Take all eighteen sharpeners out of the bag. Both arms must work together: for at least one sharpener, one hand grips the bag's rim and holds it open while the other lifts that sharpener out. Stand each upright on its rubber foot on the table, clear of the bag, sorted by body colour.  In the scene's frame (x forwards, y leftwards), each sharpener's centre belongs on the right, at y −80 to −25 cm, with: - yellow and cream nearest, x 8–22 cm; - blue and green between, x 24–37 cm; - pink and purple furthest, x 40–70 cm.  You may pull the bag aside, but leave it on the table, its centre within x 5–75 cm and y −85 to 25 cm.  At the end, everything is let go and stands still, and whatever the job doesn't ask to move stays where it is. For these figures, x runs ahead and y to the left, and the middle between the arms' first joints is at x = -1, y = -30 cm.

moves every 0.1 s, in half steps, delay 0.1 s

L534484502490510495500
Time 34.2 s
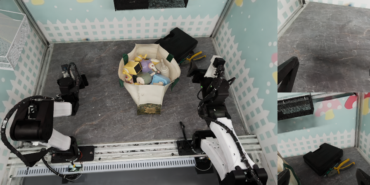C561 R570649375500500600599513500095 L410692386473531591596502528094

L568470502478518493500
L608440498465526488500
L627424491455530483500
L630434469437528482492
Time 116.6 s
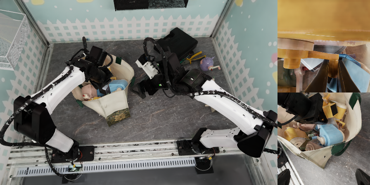C561 R499653346431565531559527576094 L460683368518593532577466554010

L498480502
L500458500
L500424494504510500492
L503392486508516500492
L506370466516532499492
L505360444520546497492
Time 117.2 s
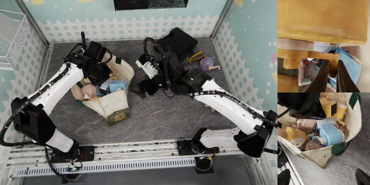C561 R499653346431565531559527576094 L460675368516592534579467551010

L502358420524556497492
L507358406528566498492
L513380407526564497492
L515402411522562497492
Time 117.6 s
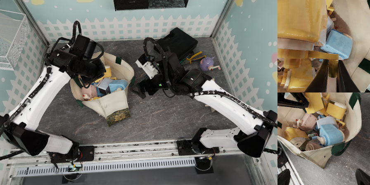C561 R499653346431565531559527576094 L457656360522588542588464530010

L515436439514546497492
L518458461508532494492
L519470479504522492492
L521472485505518490492
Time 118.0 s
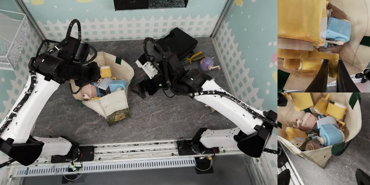C561 R499653346431565531559527576094 L456650353526587542593466513010

L523470489507516488492
L523468491507514488492
L518470493507510488492
L514476495505508490492
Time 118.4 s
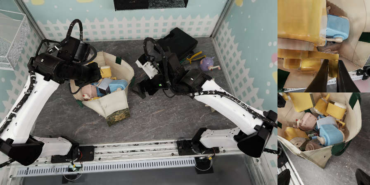C561 R499653346431565531559527576094 L458648352529586541593464508010

L508488494502504494492
L504494498
hold
hold
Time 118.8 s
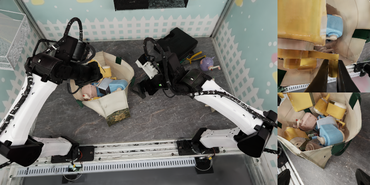C561 R499653346431565531559527576094 L459646351534585542592461505010

hold
L518478459504512498492
L537458418508524494492
L541446376510536493492
L532446360510536493492
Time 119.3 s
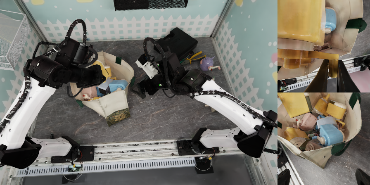C561 R499653346431565531559527576094 L464642344540582540591459494010

L520468355504540498492
L516490357500544504492
L519530369497548518492
L527558381499550526492
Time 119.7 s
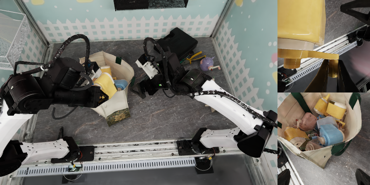C561 R499653346431565531559527576094 L471634318556577530582455464010

L545598412502544536492
L561626441508538544492
L578636470516528543492
L595632487520526537492
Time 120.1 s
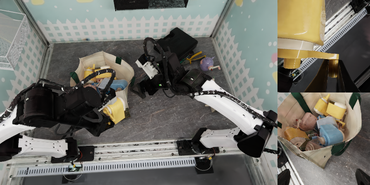C561 R499653346431565531559527576094 L477646300550586512572467439010

L610626504527522528492
L617616513529522520492
L633596525534522506492
L642584536536520500492
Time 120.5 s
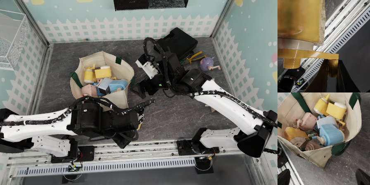C561 R499653346431565531559527576094 L493666297535593513566485426009

L649564554537516490492
L653550565537514484492
L656530581537510476492
L659512593538506470492
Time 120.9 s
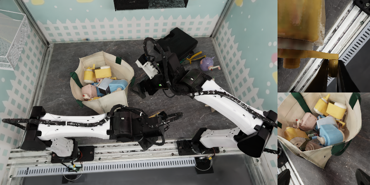C561 R499653346431565531559527576094 L515678301538590520556495417009

L652512609540500468492
L646520614540498468492
L615554599534498474492
L586580581529496480492
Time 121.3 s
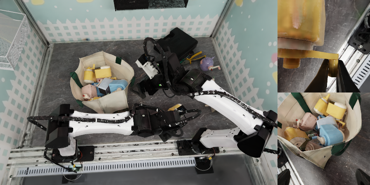C561 R499653346431565531559527576094 L537683314550581531553500415009

L551584555521496485492
L526586538515496491492
L512570529510494493492
L507556526508494492492
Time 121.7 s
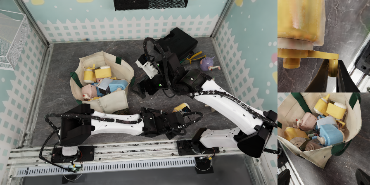C561 R499653346431565531559527576094 L544695319555575536552503414009

L505536524508492494492
L501528524506492496492
L499522524506492500492
L495524522506492502492
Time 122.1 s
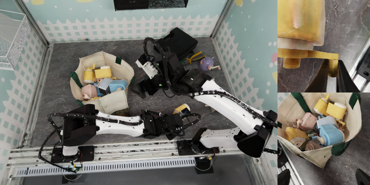C561 R499653346431565531559527576094 L546698319558573537551502414009

L491526522506492504492
L491526522506492504492
L489526519504494504492
L491518514502496502492
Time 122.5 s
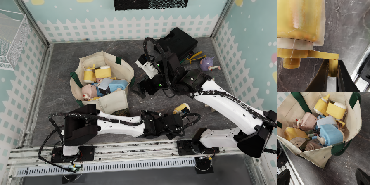C561 R499653346431565531559527576094 L546699321557572539553504415009

L496508506
hold
L502496498
hold
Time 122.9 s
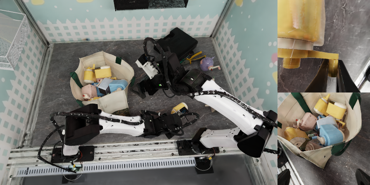C561 R499653346431565531559527576094 L545701322556572540554505416009

hold
hold
L500516496498500500492
L500530494494500500492
L500540494494500500492
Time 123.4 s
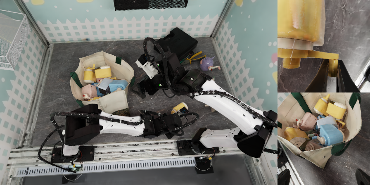C561 R499653346431565531559527576094 L545702322556572540554505416009

L500546494494500498492
L502540494494500498492
L506530496494500496492
L510514497494500494492
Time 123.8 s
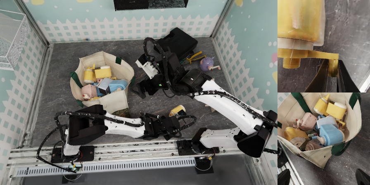C561 R499653346431565531559527576094 L544708322555573540554505416009

L506512496494500496492
L502510494494500498492
L502510494494500500492
L500510494494500500522
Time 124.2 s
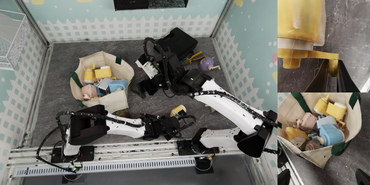C561 R499653346431565531559527576094 L545709322557572540554504416009

L500510494494500500522
L498510494494500502517
L496512496496502504500
L494514496496502506500
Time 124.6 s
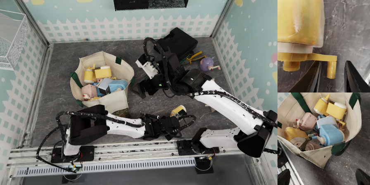C561 R499653346431565531559527576094 L546709322558571540555502416030

L494510498
L477486489
L461462480
L440418465
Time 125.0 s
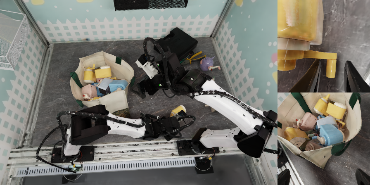C561 R499653346431565531559527576094 L544710321556573538554502416030

L428374456
L452386465502498494500
L469430478
L478486495504496504500
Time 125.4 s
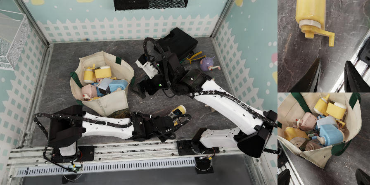C561 R499653346431565531559527576094 L537695316559572537554499416030

L482508499504498508500
L486502499504498504500
L490500499
L492498498
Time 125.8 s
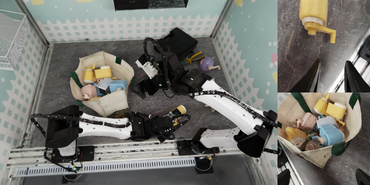C561 R499653346431565531559527576094 L535695316557573538555500416030

L496494498
L500492500
L500490500
L502490500
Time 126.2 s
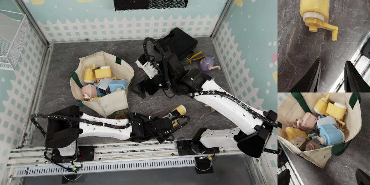C561 R499653346431565531559527576094 L534696316556573539555502417030

L502490500
L502490500
L502492500
L502496500
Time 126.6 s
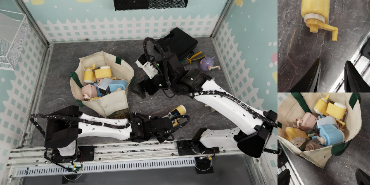C561 R499653346431565531559527576094 L534695316556573539555502417030

hold
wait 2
L483458487496504504500
L463416474490506507500
L432386460483508509506
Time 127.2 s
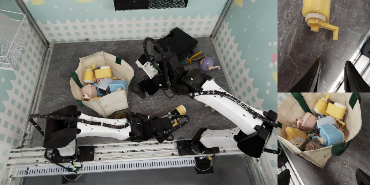C561 R499653346431565531559527576094 L533693316555574539555503416030

L415376449477508511506
L389400450473506517506
L374428455471502524500
L365440472469496524500
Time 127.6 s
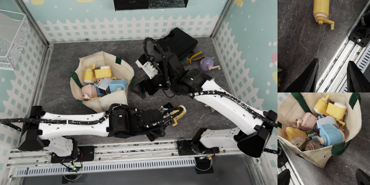C561 R499653346431565531559527576094 L521671310557576531553495415037

L364436488467490520500
L367428511465480510505
L372422527466470504505
L381424543468462498500
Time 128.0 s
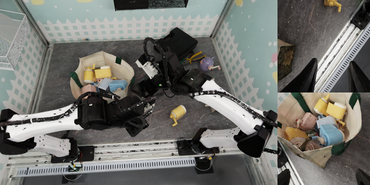C561 R499653346431565531559527576094 L502657311553581525559486420041

L391428554468456496500
L400452573466450498500
L407472585464446500500
L419514594457450510500
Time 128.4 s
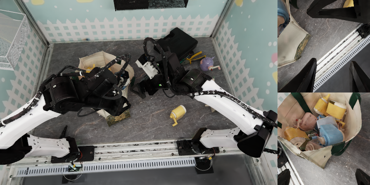C561 R499653346431565531559527576094 L484643324550581531577474442042

L431546596451456515500
L443582589443468521500
L446600579439476521500
L451602557439486515500
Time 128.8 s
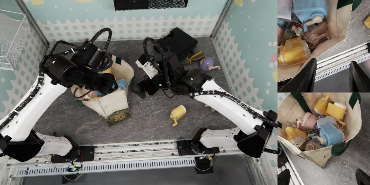C561 R499653346431565531559527576094 L470650342534590526593472475042

L453596545439490511500
L464578526448496503500
L473562515456498500500
L490534497472502496500
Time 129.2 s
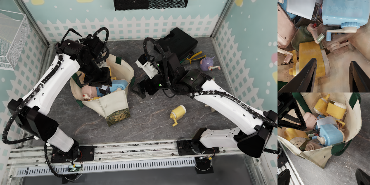C561 R499653346431565531559527576094 L462665352525597503597475492042

L499514490482504495500
L505506486486506495500
L505506488488504497500
L505506490488502497500
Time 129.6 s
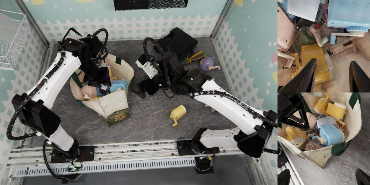C561 R499653346431565531559527576094 L461668353526597498596474493042

L505506490488502497500
L502504494490502497500
L502502496494502498500
hold
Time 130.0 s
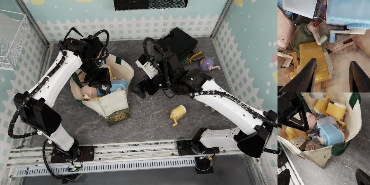C561 R499653346431565531559527576094 L461668352527596494596473493042

hold
hold
hold
hold
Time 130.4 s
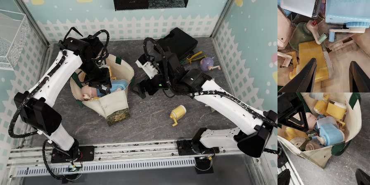C561 R499653346431565531559527576094 L461668352527596493596472493042

hold
L513500511514498503536
L527500522528496506536
L540506532540496508536
L550510537549494511518
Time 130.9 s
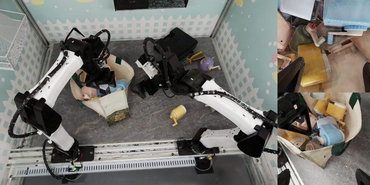C561 R499653346431565531559527576094 L463669352526597497596474491081

L542530542544492508509
L535550548536490506500
L523558547526488503500
L520556543520490501500
